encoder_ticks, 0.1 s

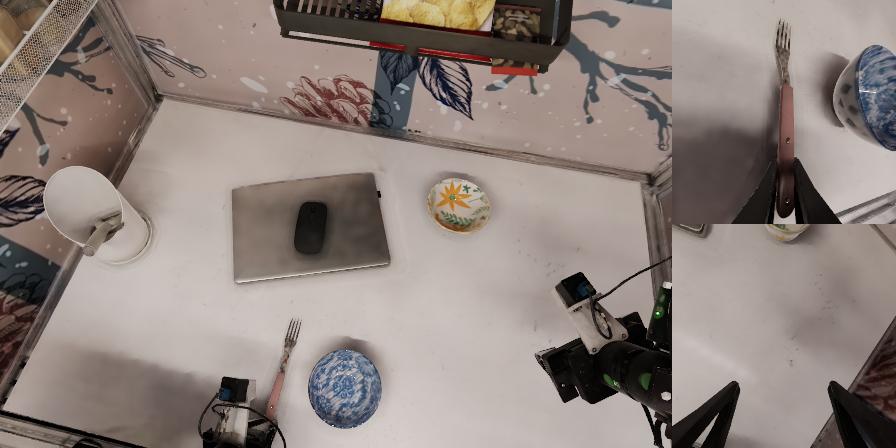R joints -4 79 65 -54 -7 -41, 316 -309 153, 38 11 -92, 57 -81 14, 86. L joints -78 63 18 -18 -28 -80, 118 106 26, 53 -29 -80, 3 -93 36, 13. Camera 148 0 758, 42 9 -90, 21 -98 0
2000,2951,2793,1432,1968,1580,86,1155,2763,2250,1842,1728,1142,13

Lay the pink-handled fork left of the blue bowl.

2000,2951,2793,1432,1968,1580,87,1155,2766,2246,1836,1714,1149,0
